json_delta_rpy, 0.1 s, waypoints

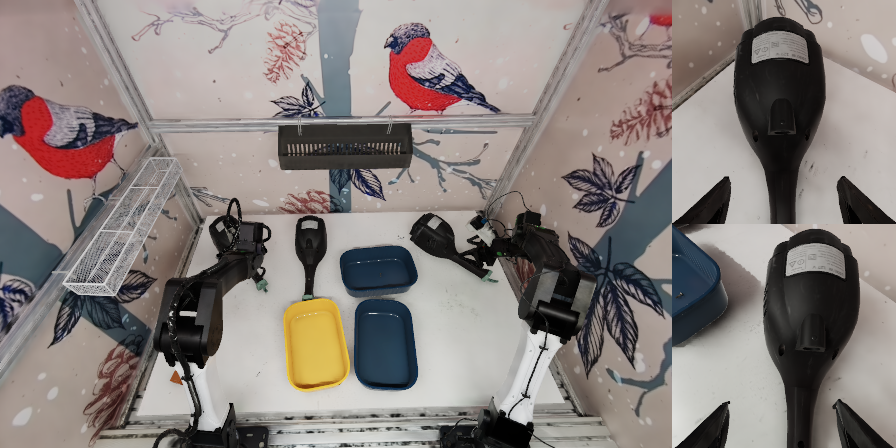R 508 -385 107, 47 60 -65, 78 -62 -1, 72. L 508 347 112, 65 43 -62, 58 -81 4, 73. Camera -93 43 896, 67 0 -74, -1 -100 0

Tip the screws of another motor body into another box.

{"right": {"position": {"x": -4.0, "y": -2.3, "z": 3.1}, "rotation": {"roll": -0.9, "pitch": -0.4, "yaw": -0.2}}, "left": {"position": {"x": 0.0, "y": 4.0, "z": -8.0}, "rotation": {"roll": 1.0, "pitch": 3.4, "yaw": 2.7}, "grip": 0.80}}
